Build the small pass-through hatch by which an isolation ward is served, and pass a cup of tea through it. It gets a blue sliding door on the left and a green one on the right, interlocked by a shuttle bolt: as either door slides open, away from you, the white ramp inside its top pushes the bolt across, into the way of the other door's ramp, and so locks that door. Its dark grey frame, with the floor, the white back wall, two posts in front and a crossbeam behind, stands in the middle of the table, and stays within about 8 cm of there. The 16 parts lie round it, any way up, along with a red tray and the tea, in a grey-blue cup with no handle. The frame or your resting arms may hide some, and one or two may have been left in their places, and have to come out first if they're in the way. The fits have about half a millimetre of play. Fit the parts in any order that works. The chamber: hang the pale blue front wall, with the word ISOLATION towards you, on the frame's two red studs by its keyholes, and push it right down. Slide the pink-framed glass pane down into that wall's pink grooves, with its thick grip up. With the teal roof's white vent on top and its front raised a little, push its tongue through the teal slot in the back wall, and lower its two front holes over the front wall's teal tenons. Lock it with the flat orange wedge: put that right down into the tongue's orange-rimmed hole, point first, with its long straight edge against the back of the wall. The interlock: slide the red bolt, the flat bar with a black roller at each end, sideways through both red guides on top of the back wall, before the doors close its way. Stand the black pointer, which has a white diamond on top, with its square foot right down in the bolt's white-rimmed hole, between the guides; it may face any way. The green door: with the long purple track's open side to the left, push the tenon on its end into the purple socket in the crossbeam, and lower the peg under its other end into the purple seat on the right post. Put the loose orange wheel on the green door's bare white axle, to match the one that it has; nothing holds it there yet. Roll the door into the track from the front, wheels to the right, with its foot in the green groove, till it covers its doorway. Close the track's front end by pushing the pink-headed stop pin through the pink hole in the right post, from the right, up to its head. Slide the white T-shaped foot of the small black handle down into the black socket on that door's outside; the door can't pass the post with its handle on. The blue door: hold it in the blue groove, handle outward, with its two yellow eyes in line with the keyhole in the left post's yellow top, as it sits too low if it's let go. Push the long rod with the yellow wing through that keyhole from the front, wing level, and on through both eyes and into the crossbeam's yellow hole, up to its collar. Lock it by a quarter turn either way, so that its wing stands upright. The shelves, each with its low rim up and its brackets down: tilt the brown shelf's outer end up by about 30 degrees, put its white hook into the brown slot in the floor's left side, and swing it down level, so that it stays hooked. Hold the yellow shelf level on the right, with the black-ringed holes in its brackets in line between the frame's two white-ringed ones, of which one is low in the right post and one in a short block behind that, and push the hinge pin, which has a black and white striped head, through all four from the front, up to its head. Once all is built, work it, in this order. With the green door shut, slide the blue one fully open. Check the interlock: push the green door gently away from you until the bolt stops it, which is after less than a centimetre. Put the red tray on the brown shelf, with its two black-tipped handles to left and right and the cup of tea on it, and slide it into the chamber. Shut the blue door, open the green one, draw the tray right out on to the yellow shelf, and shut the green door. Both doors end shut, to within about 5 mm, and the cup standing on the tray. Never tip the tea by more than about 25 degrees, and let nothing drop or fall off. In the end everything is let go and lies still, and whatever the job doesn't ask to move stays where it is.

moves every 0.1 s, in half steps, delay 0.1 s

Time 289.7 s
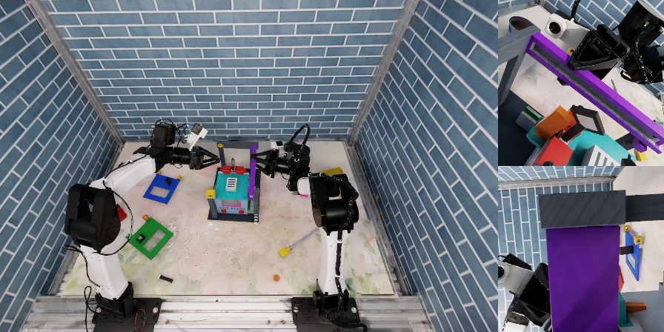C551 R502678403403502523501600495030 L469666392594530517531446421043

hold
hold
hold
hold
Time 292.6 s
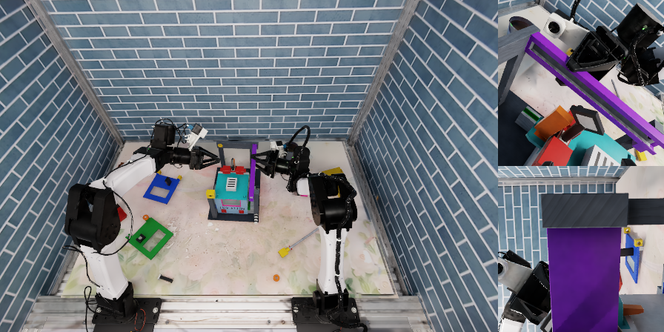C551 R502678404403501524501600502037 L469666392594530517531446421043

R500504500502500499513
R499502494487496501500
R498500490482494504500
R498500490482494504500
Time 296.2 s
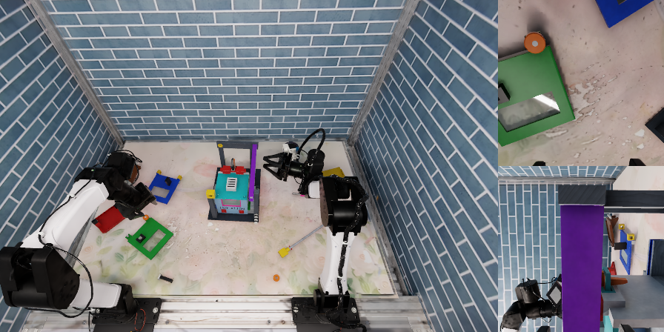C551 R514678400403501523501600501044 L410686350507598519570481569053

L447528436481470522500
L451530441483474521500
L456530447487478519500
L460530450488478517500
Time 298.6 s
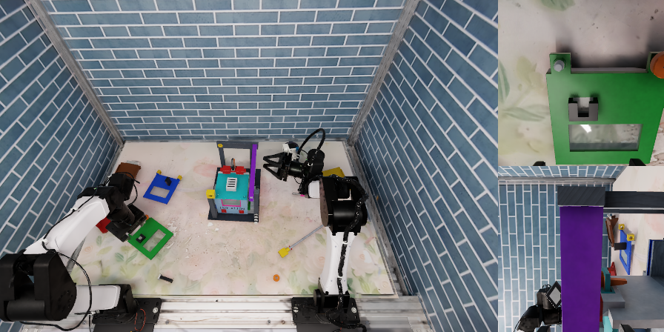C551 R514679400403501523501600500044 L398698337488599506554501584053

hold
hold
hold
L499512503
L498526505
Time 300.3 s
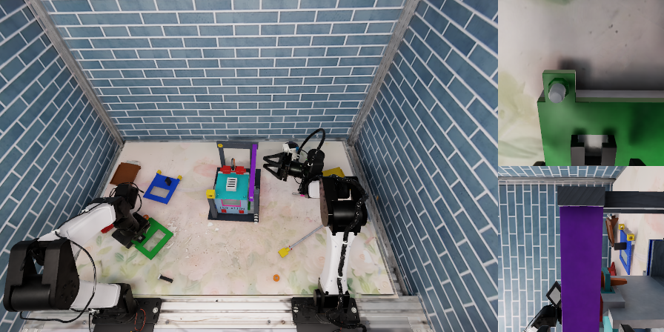C551 R514679400403501523501600500044 L397712337488599506553502585053

L500518509
L500514509
L501508508
L501508506
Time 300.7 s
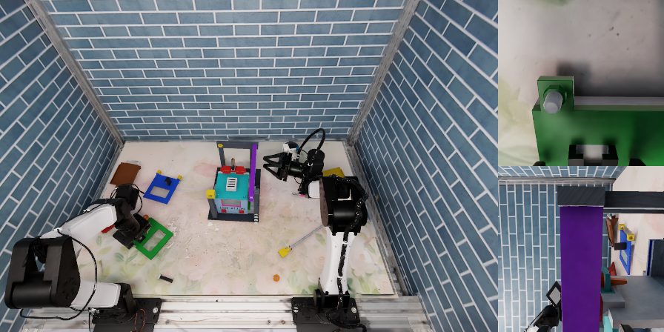C551 R514679400403501523501600500044 L397713337488599506553501585053

L502508504
L502508504
L502508504
L502504504
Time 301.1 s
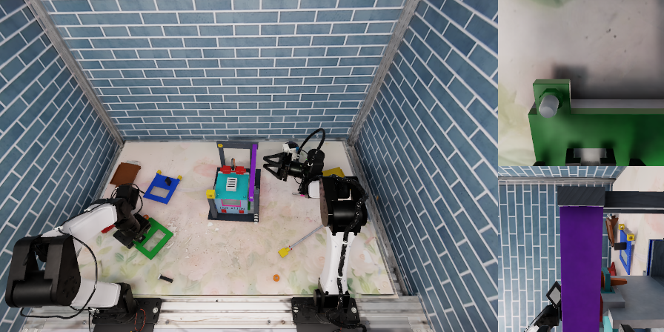C551 R514679400403501523501600500044 L397714338488599506554501584053

hold
hold
hold
L502500499499500498460
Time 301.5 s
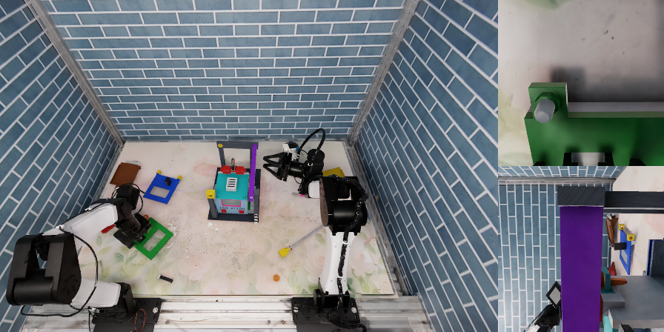C551 R514679400403501523501600500044 L397714338488599506554501584044

L502500499499500498460
L502500499499500498465
L502500499499500498473
L502500499499500498473
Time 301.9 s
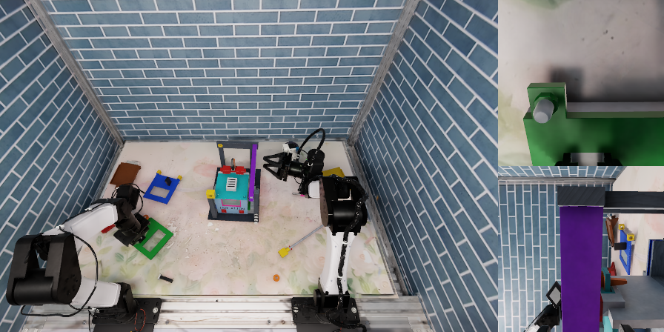C551 R514679400403501523501600500044 L397714338488599506555501584028

L502500499499500498473
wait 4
R507486492502506499488 L500486500
R516474486503512497488 L500472500
R537460470503518497493 L500450500
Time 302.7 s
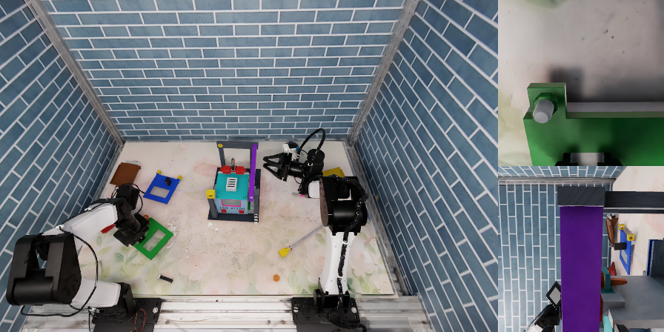C551 R514679400403502524502600499033 L397714337490599504555502584028

R555442457504522494500 L498430505
R565434455506524493500 L497420508505500502490
R562440448505524491500 L506412513510500502490
R551454438500524491500 L513410514512500501490
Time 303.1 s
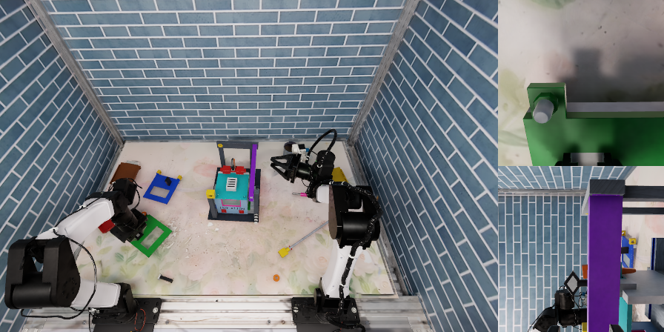C551 R524669392407504536504600501032 L397703339490599505554501584028

R547464430496526491500 L519408518513500501490
R532478450497520493500 L517430512511500500490
R516484444500518489500 L527436521514498498490
R501492434498520486500 L534438531518498496490
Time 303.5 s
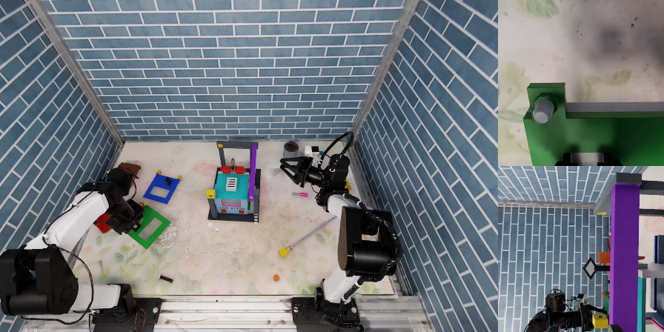C551 R528663385410506544507600502032 L399695341491599508555498584028

R494492415498522481500 L545428546524498494490
R497486435502518484500 L534440542522496495490
R482496445506514480500 L539446544524496494490
R467516447506512475500 L547450547525496491490
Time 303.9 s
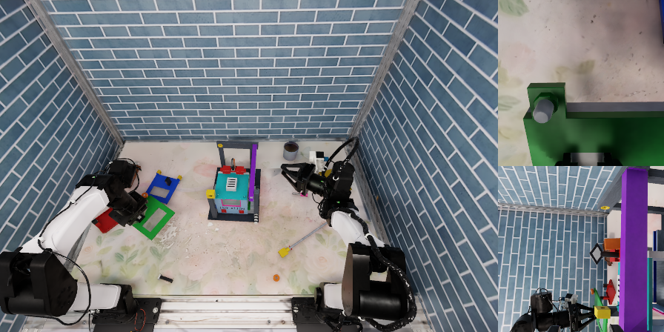C551 R526657373415511552516599505032 L405687347494598517555489583028

R454524437506512473500 L558444555527496488490
R450508443516508473500 L566440563530496484490
R451500461523506472500 L570440567532496483490
R455506472522506475500 L572442566531496482490
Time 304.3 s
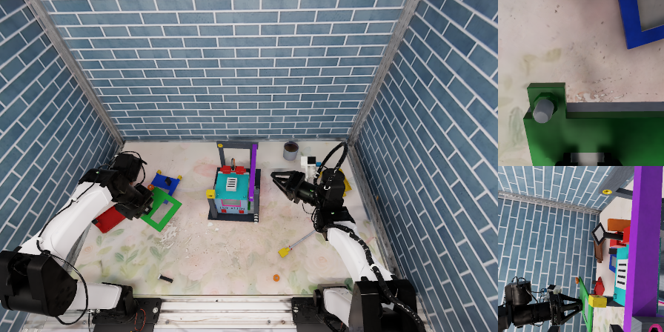C551 R517656365416516552526596513032 L413682352499597524554480582028

R451504483522504477500 L577440564532496479490
R446494487529502481500 L581438562534496478490
R445486494532500483500 L582436560533496476490
R441476505534498489500 L585434558532498474490
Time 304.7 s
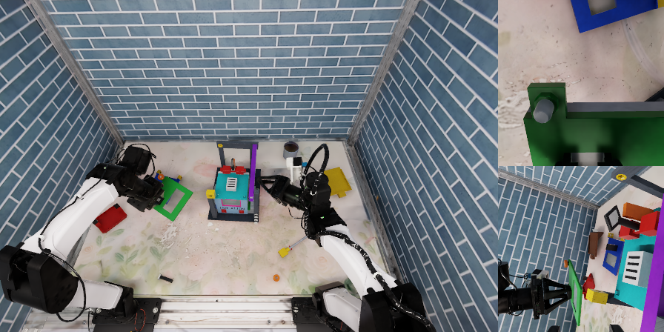C551 R506656361416518550534591524032 L424677358507594533553468579028

R435468516538496492500 L586432555531498473490
R428458521540494495500 L589430552531498473490
R453452517535498500500 L567440542527498477490
R459452521532500503500 L561440538525498478490
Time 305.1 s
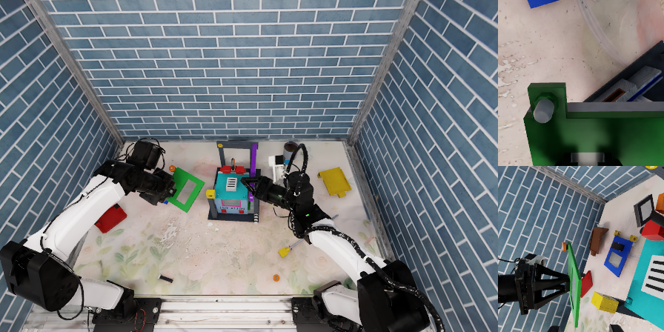C551 R493655363413516547536586536032 L435672362516590540550457575028

R462456522528502503500 L557442534523498479490
R457462526526500504500 L561440532524500480490
R460466518523500503500 L557440529524500480490
R472468515521500504500 L550442528522500481490
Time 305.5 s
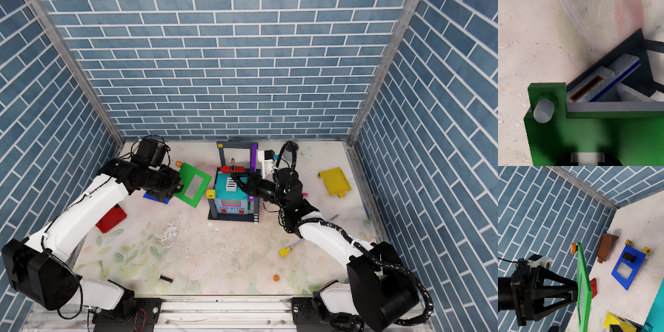C551 R486653366412512546534584543032 L441669364521587543547452574028

R481468511519502503500 L539448528521498484490
R484470509517502503500 L536450526519498485490
R486474508512502503500 L535450524520500486490
R486476508512502501500 L535448524520500486490
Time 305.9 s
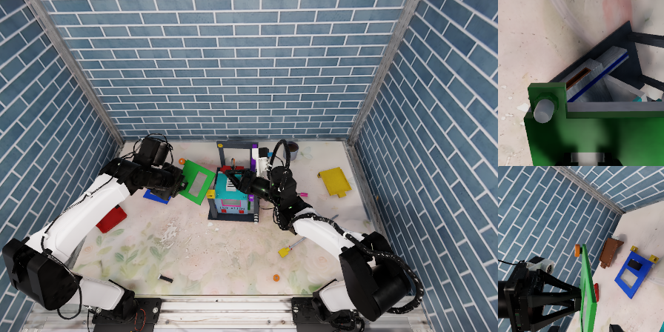C551 R483652368412510546533582547032 L443667364524586545545449574028

R487478510510502502500 L537448523520500486490
R484478509510502502500 L535448524519500485490
R486480508510502502500 L534450522519500485490
R492482506509504500500 L530452522518500487490
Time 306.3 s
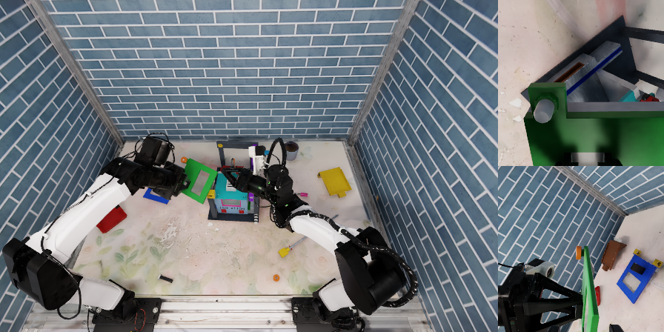C551 R480652369412509546533582548032 L445666365526585546543447573028

R497482503509504500500 L527454521519500489490
R501480502509504500500 L522454521517500490490
R501482502507502501500 L521456521517500490490
R503482501507502501500 L521458521517500490490
